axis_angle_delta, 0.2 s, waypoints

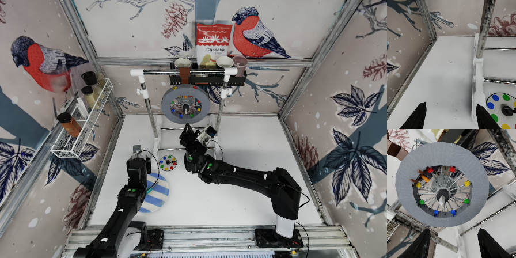R 386 78 306, 100 3 -4, 0 -71 -70, 58. L 321 335 162, 87 26 -41, 23 -96 -13, 58. Camera -93 87 894, 63 -2 -77, -1 -100 1

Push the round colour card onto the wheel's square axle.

right position: -0.2 -3.8 -1.4; rotation: -0.81 0.57 -0.13 4.2; gripper: 6.0
left position: 0.5 -1.2 -1.0; rotation: 0.07 0.87 -0.49 9.0; gripper: 5.8
